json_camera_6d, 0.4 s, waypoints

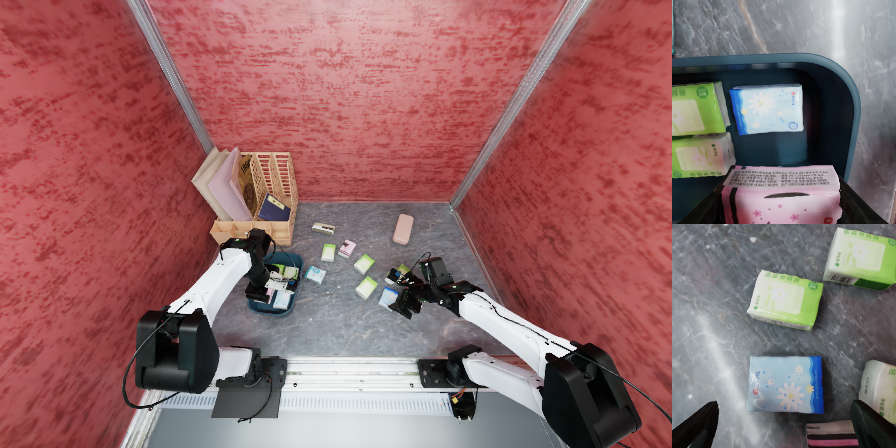R 212 250 734, -52 31 80, 47 -67 57, 90. L -225 226 705, 5 67 74, -17 74 -65, 63. Camera 797, 1 -63 -77
{"right": {"position": [0.212, 0.250, 0.734], "rotation": [-0.715, -0.670, -0.200, 0.472, -0.673, 0.569], "gripper": 0.090}, "left": {"position": [-0.225, 0.226, 0.705], "rotation": [0.985, 0.089, -0.150, -0.166, 0.739, -0.653], "gripper": 0.063}}

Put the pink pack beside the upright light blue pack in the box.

{"right": {"position": [0.212, 0.250, 0.734], "rotation": [-0.714, -0.671, -0.199, 0.473, -0.673, 0.569], "gripper": 0.090}, "left": {"position": [-0.237, 0.212, 0.709], "rotation": [0.991, 0.047, -0.123, -0.115, 0.761, -0.638], "gripper": 0.060}}
